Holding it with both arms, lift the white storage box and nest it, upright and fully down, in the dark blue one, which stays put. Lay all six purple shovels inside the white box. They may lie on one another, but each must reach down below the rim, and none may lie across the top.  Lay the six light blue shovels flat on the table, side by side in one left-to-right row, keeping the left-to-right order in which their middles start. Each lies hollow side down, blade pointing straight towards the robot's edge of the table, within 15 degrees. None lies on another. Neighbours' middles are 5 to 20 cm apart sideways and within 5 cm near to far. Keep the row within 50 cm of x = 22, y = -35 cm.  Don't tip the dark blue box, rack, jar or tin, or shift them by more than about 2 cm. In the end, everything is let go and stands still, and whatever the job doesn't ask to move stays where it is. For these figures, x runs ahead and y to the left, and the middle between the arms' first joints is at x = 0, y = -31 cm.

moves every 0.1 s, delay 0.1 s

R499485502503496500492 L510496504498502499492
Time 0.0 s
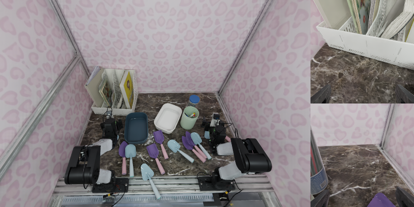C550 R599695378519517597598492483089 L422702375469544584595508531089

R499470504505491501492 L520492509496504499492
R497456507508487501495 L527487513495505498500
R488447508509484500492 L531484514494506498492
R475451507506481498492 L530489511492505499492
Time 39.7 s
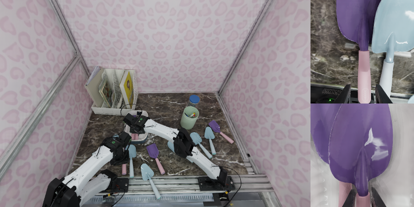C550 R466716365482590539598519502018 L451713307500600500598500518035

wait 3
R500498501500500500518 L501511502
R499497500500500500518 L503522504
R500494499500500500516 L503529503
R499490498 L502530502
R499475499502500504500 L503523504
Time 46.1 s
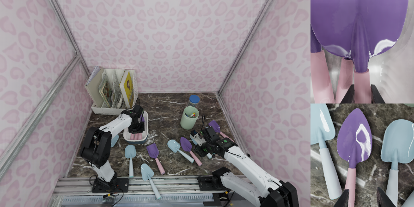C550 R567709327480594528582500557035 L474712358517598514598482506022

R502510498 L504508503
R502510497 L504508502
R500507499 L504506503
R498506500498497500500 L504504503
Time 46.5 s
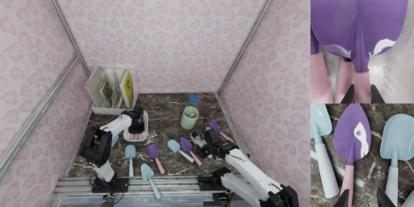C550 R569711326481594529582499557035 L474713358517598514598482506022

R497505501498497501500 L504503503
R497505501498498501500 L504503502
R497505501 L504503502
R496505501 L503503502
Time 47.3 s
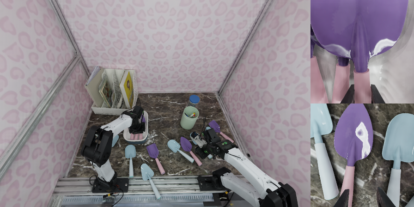C550 R568712326480594527581501559035 L475714358519597514598480505022

hold
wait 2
R486503499500508500500 L499499500500499501515
R472507499500516500500 L499499500500499501515
R475507499500516500500 L499499500500499501513
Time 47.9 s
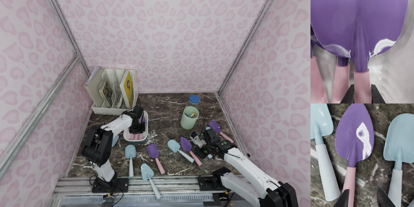C550 R564712325479594527581501559035 L475714358519597514598480505035

R490514505501517499500 L498496500
R504520510502515499500 L498493499
R504521509503510499500 L498478498
R502520508503506499500 L498463499
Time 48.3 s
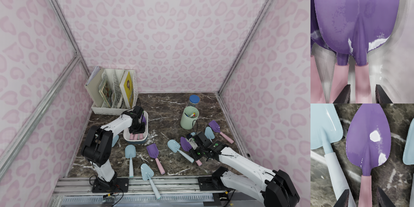C550 R561719324482595526587502550035 L475714357519597513598481505035

R500512508503504500500 L499460501
R500509508504503500500 L500453501
R500508507503503500500 L499451497
R501508505503502499500 L498458497
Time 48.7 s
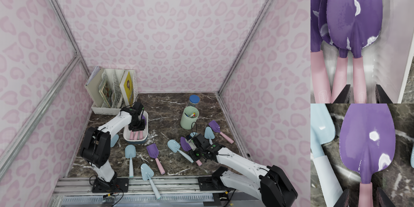C550 R561723325482594528587502549035 L475703359519597513598480505035

R502508504502502499500 L501467484501496502500
R502508504502502499500 L502478470500493505500
R502507503502502498500 L503483461500492507500
R503506502501502498500 L501487458500490508500
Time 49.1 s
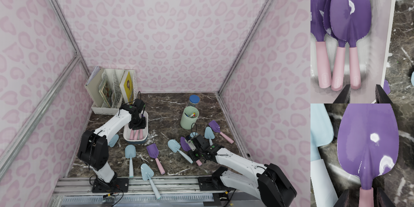C550 R560725326481594529587502549035 L478696353517598514598482506035

R505506499500502497466 L496491460500488508506
R506506498499503497466 L494493461500487508506
R505504496498502497483 L493495461500487508506
R506503496498502498483 L493497461500487507500
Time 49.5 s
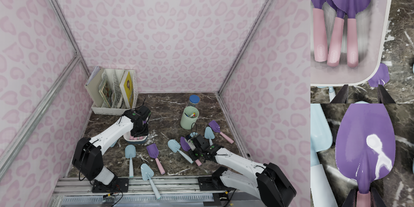C550 R560725327481593531588501548019 L480695341510599514598489513042

R506490496498502498483 L492499462499487507505
R506477495498502498490 L491500462499487506500
R497468503498503497490 L491501464499488505500
R486461515499505498490 L492502465499488505500
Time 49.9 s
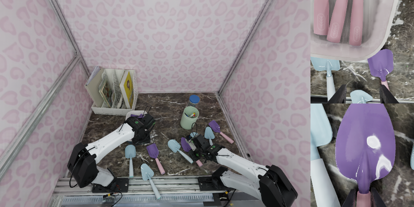C550 R561721326482594530588501548019 L481696329505599512598493521047

R486470516498506498490 L492500475500490504500
R484475516497506497490 L492501476500490504500
R483477516497507497490 L492502474500490503500
R482479516498507497490 L492502476500491503500
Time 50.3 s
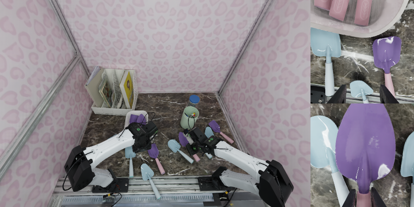C550 R554712331483595527589503545019 L482698320502600510596496527047

R478478519500507498490 L492501475499491503500
R476479519500508498490 L492501475498491502500
R477481518500507498490 L491502475498492502500
R474482520500508499490 L491502473497492502500
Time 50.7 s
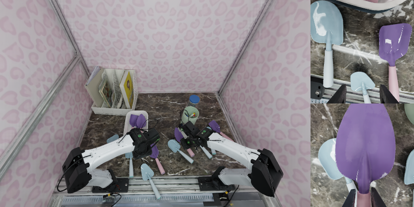C550 R544706337484595526591504541019 L482700313501600508595497532047

R473483520500508499490 L492501471496492501500
R473485518500508499490 L493501472496493501500
R470485518501508500490 L493501471495493500500
R469485518502508500490 L493502470494492500500
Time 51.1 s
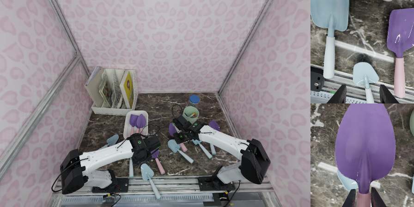C550 R534702343484595526593506537019 L482701305501600505593498536047

R470486518502508500490 L493502471494493500500
R468487519502508500490 L493500480496494501500
R467488518502509500490 L493498488497495501500
R468489517503508500490 L492498494498496502500
